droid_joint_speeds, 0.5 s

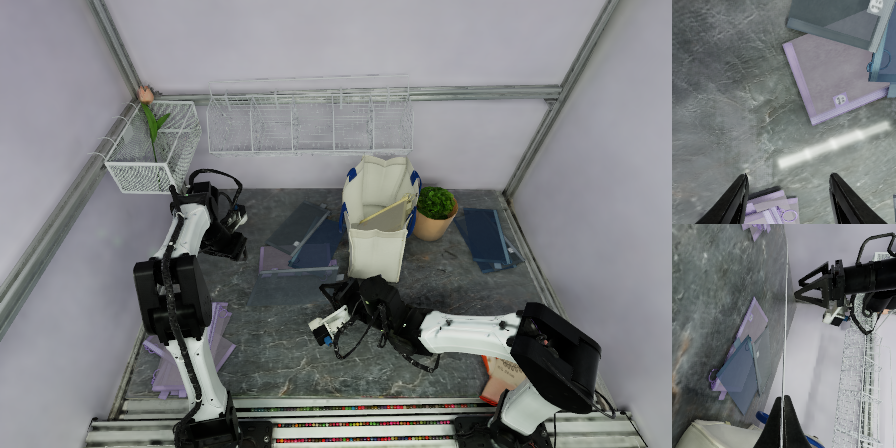R joints 56 95 48 27 3 -91, 285 85 167, 59 74 -34, 19 28 94, 3. L joints 9 117 100 -66 10 26, 424 337 112, 14 -16 -98, -32 -94 10, 58. Camera -109 70 900, 63 -2 -78, -2 -100 0

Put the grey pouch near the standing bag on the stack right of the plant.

[-0.02, -0.77, -0.22, -0.12, 0.45, 0.00, 1.00, -0.11, 0.28, 0.27, 0.33, 0.12, -0.07, 0.37]
